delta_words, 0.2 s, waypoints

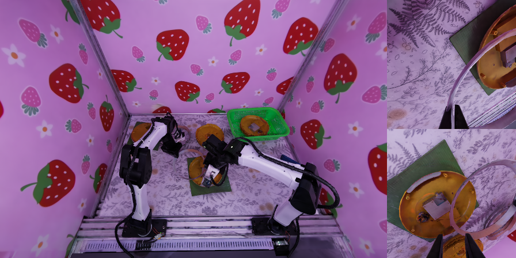R 73 718 347, -31 94 14, -86 -34 38, 25. L -95 768 447, 28 95 -16, 84 -32 -44, 4. Camera 874, 0 77 64, 100 0 0

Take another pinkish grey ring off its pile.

R right 0 open 1 L right 7 up 15 near 11 cw 7 tipright 1 close 3
